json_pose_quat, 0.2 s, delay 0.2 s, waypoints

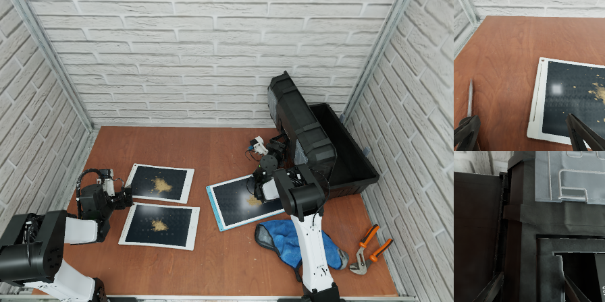R 547 -282 139, 80 -58 17, -3 23 97, 56. L 377 345 56, 87 9 -48, 9 -100 -4, 93. Camera -122 -52 885, 63 0 -77, 0 -100 1
{"right": {"position": [0.547, -0.282, 0.139], "rotation": [0.708, 0.549, 0.340, 0.287], "gripper": 0.056}, "left": {"position": [0.377, 0.345, 0.056], "rotation": [0.040, -0.861, -0.026, -0.507], "gripper": 0.093}}

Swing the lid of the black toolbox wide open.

{"right": {"rotation": [0.708, 0.553, 0.337, 0.284], "gripper": 0.025}}
